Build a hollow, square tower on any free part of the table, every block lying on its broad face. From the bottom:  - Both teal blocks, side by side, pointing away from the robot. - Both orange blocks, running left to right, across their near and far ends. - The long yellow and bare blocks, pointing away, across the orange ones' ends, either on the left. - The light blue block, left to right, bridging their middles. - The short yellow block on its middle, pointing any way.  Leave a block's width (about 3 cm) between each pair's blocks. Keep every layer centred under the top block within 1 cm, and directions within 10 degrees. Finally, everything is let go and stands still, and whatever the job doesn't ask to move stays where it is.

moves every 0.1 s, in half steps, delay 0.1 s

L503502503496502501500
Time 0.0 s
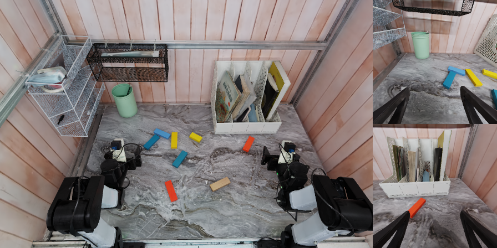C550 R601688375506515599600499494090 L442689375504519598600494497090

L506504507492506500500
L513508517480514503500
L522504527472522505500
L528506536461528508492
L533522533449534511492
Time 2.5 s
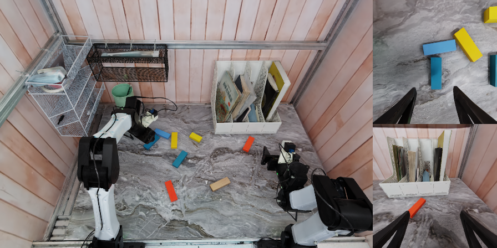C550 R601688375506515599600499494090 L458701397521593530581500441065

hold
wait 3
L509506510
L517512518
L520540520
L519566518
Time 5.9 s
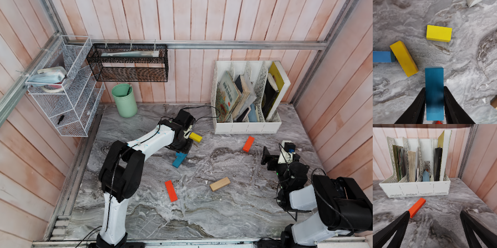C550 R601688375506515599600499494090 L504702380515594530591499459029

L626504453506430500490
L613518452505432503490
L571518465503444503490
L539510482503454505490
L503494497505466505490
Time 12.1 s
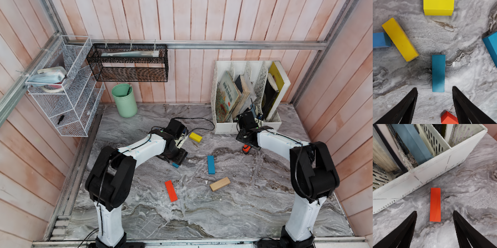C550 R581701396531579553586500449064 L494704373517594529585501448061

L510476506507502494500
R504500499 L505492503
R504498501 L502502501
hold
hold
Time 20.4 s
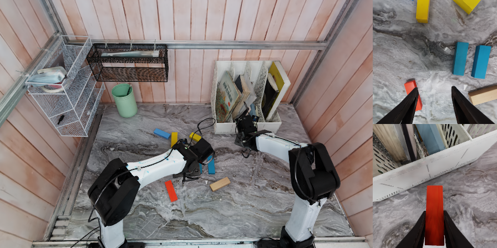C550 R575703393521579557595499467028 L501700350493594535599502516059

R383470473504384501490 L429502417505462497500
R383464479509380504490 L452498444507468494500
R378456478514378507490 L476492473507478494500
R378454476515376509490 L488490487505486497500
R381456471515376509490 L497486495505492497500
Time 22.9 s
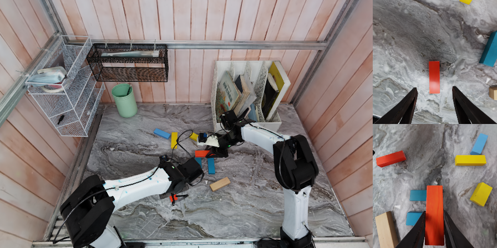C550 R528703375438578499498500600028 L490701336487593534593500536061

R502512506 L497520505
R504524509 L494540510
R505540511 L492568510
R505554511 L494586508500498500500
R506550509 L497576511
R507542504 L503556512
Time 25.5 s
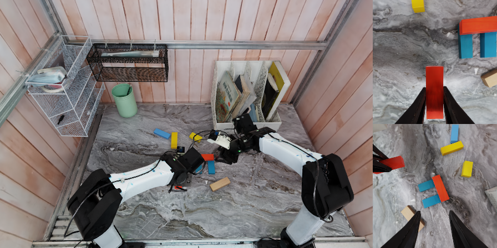C550 R540692367447582521540503591050 L499701345501594535599503487028

R598472510499628490500 L602480550502628491490
R595468506502628491500 L606480549503630489490
R596470502502628491500 L605482545503632489490
R600476495500630492500 L603484539503632489490
R606480487498630494500 L595488531503628487490
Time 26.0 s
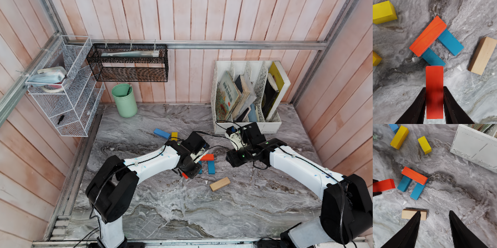C550 R555691365477587543591503542050 L512702357522595523566503425028

R608484480497630495500 L587492523501624489490
R609482476497630495500 L564492508499600490490
R607480474499630496500 L549490499497578490490
R604476479501628496500 L531486486496550491490
R605482477499628496500 L523480486495530489490
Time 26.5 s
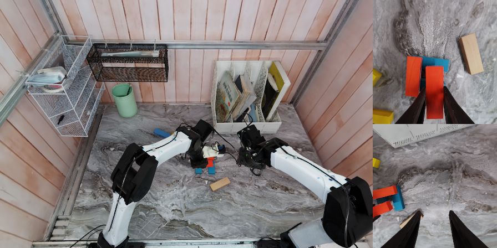C550 R570691360510592538596502471050 L524705364532595506511502401028

R605490475499624496505 L517480487495516489490
R602492471499618496505 L518478491497510488490
R581488477502594493500 L519478495497506488490
R564484483504572493500 L521478494497504488490
R543482491506544490500 L518480497497502488490
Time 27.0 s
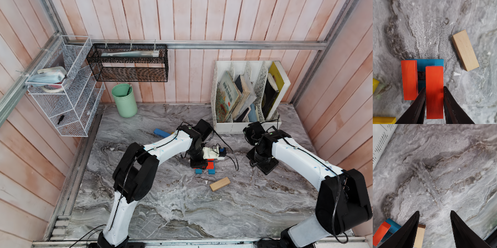C550 R583693356526595519557501418055 L524705362533595501502501400028

R534480497505526488500 L514486498498502492490
R527480501505516488500 L508490498
R526480504507510486500 L504494501
R526480504507508486500
R526480506507508486500
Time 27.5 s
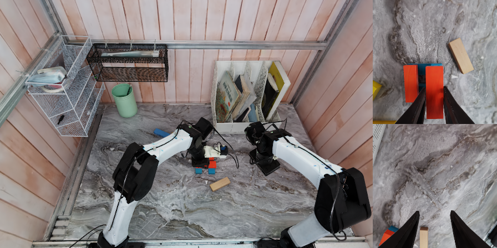C550 R585693355528595515547500412055 L526703362537593500501500400028

R522480505505506488500
R518484506504504491500
R511490501502502493500
R506496498
hold
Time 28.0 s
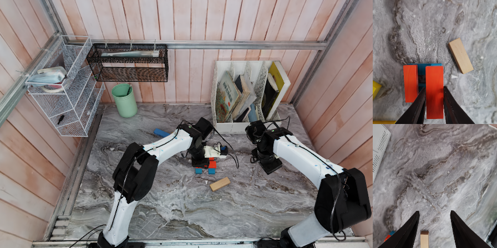C550 R588691356534593516544500410055 L526703362537593500501499400028

hold
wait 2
L499514498
L499526496
L499544496
L498560492
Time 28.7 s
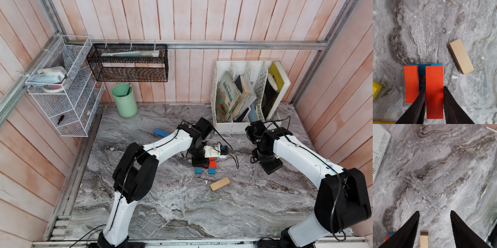C550 R588691355535592516544499410055 L526703362537593500501500400028

L498556494
L499548498
L500534500
L500524500
L497520497
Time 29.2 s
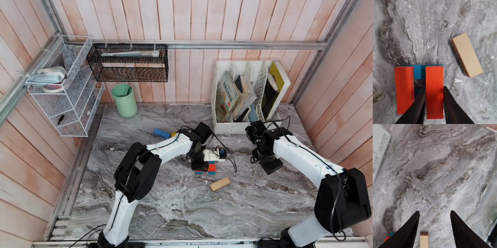C550 R588691355535592516544499410055 L526709362537593501501500400028

L497520495
L494520493
L494520493
L495518495499498502524
L496510499501498502524
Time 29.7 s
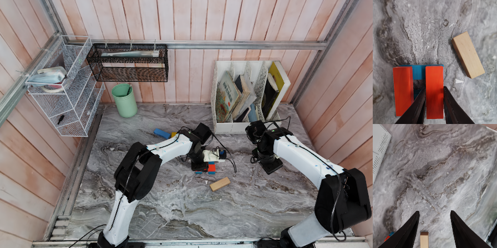C550 R588691355535592517544500410055 L526711362537593500501500400031

L498504501500498500516
L499498502
L498482501
L500466500
L490422509500494500500
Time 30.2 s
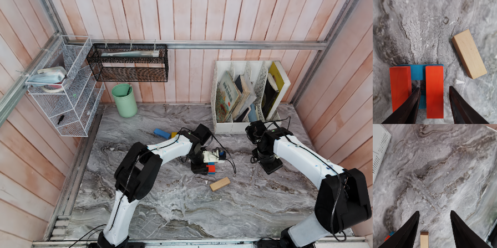C550 R588691355534592516544500410055 L526711362537593500501500400050

L483378521502488499500
L452382554502456499500
L419402577502424499500
L399436586500400500500
L399458588500390500500
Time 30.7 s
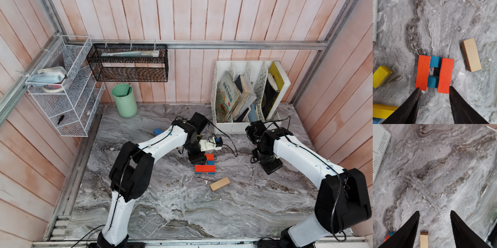C550 R588691355534593516544500410055 L519699370535593508522499403050

L410474583501386498500
L417478586505384497500
L420478589507382496500
L417482594509380496500
L420494589510382497505
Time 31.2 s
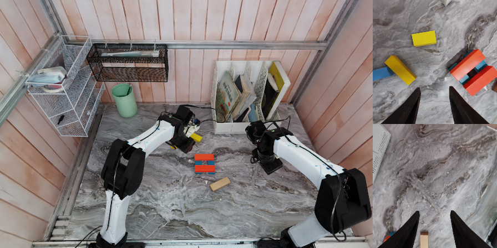C550 R588691355534593516544500410055 L502700384521594525579499439050

L426508588510386497505
L443514569506410500500
L455510551506430500500
L471494532506456500500
L480484518506474500500
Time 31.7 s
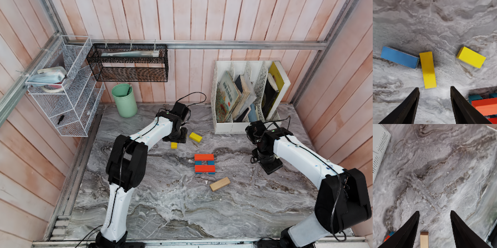C550 R588691355534593516544500410055 L492704396504594534600500491054

L485480514506484500500
L488482511505490503500
L488482511505492503500
L488482511505494503500
L490486509505496503500
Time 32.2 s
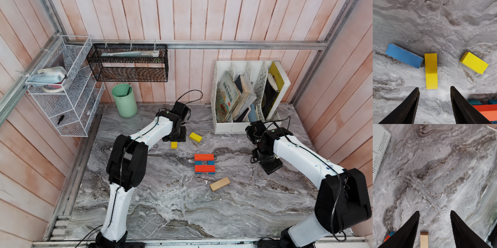C550 R588691355534593516544500410055 L491703397501594535600499499054

L493492504
L496494501
L500494500
L502494499
L502494501
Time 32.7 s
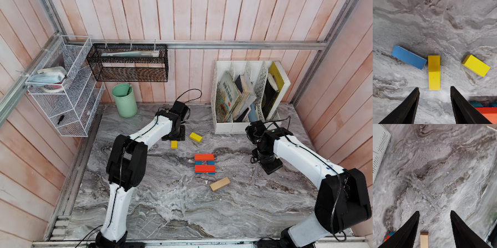C550 R588691355534593516544500410055 L490703398499593536600501500054

L502494501
L502494501
L502496499
L502496499
L502496499
L502496499
L502496499
L502496499
L502496499
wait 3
L499516504500500500509
L496536509500500500509
L496562509500498500505
L495590505
L492592502
L494586502
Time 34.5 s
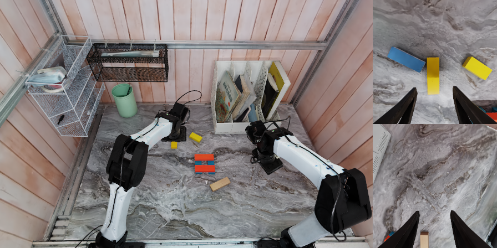C550 R588691355534593516544500410055 L490708399500592538600500500063

L495564503
L494550502
L494542500
L491542496494498502500
L490544494492498502500
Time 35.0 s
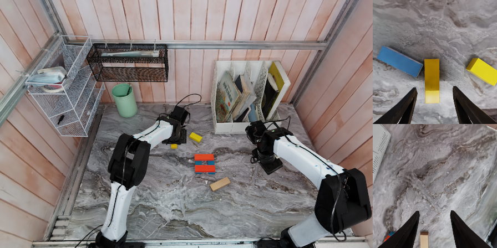C550 R588691355534593516544500410055 L491710400501592540600499500063

L490544492492498502500
L492540494492500502460
L496530493494500502460
L499512498498500501474
L501504498500500500490
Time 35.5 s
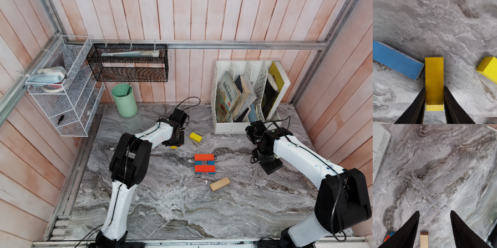C550 R588691355534593516544500410055 L490715399499593537600500501029

L501486498498500501490
L501468498498500501491
L504422493
L508376492
L544366453
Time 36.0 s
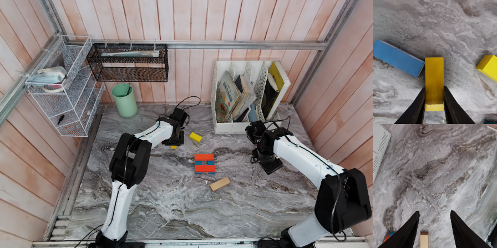C550 R588691355534593516544500410055 L489713399498594535600501501029

L576376412
L604406367
L618432351
L604458361
L584474379504492499490
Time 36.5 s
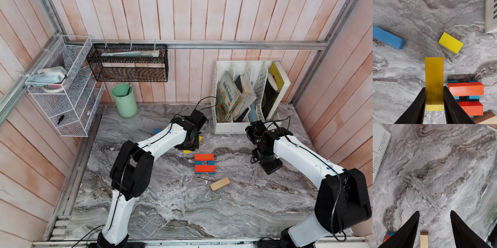C550 R588691355534593516544500410055 L508700380500594534600501497029

L554476415508488498490
L533470444510488497490
L511458479512488497490
L499452498511490495490
L495450503511494495490
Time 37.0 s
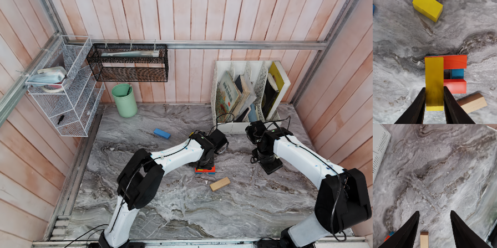C550 R588691355534593516544500410055 L520704364499595532600502498029

L495450503512496497490
L497450503510498497490
L497452503510498497490
L497456503510498497490
L499470502506498498490
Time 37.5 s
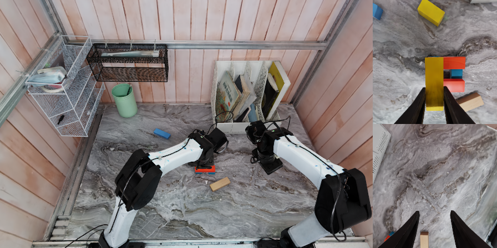C550 R588691355534593516544500410055 L519699365499593536600501501029

L498488501
hold
L502504499
L504502501
L505502503
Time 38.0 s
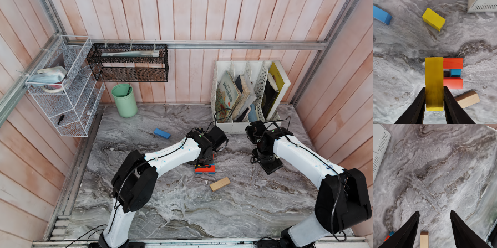C550 R588691355534593516544500410055 L518697365499593537600501502029

L505504503
L502508499
L502508499
L502508499
L502508499
L502508499
L501522498
L503536495
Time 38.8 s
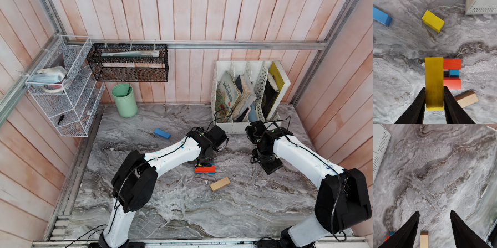C550 R588691355534593516544500410055 L518697365499593537600500502029

L503552495
L500568494
L501562496
L503548497
L504526499
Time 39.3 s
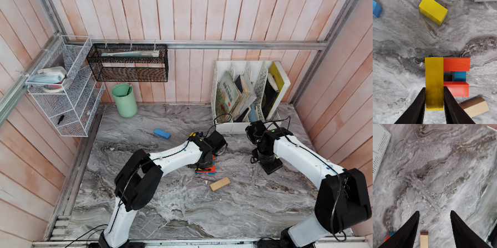C550 R588691355534593516544500410055 L518705365498593536600501502029

L504514499
L501512496
L498512494
L498512492
L496512493
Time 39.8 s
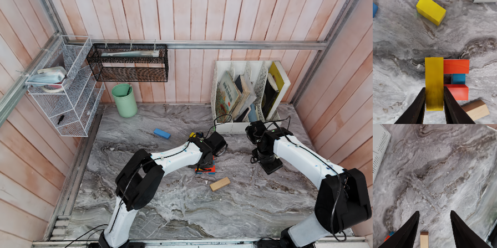C550 R588691355534593516544500410055 L519706366499593537600500502029

L496510493498502501523
L497504497500502500523
L500498500500502500515
L501494502
L501474502
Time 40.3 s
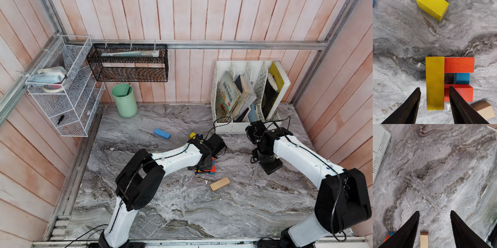C550 R588691355534593516544500410055 L518708365499593536600501502050

L501458502
R483504498499500504500 L488416516501498498500
R465508495498500509500 L476376533503494497500
R419520484492500519500 L432384573507468494500
R377530474486500526500 L390408607510442491500
R342542467480502534500 L353450627511418493500
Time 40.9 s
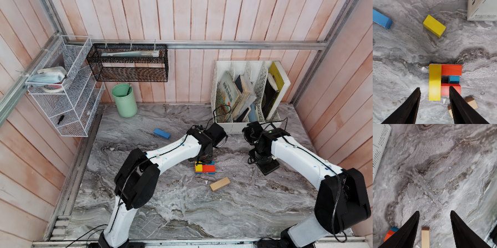C550 R582692354530594516545501411055 L516696372498592538600498509050

R325546465477506539500 L344478632513404495500
R329544462478508541500 L356508631514396496500
R333540463478510541500 L363534623512392499500
R369530472482512534500 L375546607513398501505
R398524483486510526500 L383546589513404503505
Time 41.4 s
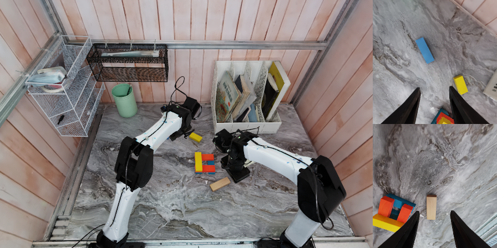C550 R551699347509599505547500412055 L490694401478589540576489565051

R440514493490510517500 L412532552509428504500
R466510496494508510500 L438518524505450505500
R479506499495504505500 L460504496500472506500
R485506500 L473494491498484507500
R485506500 L480492489497492505500
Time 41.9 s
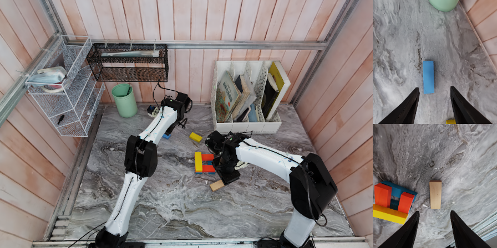C550 R543701346501600502544501410055 L478702413464587535546484587054

R488508501 L484494494497494505500
R490506501 L484498494497496505500
R494506500 L484498494497498505500
R496502499 L488500495
L493500496
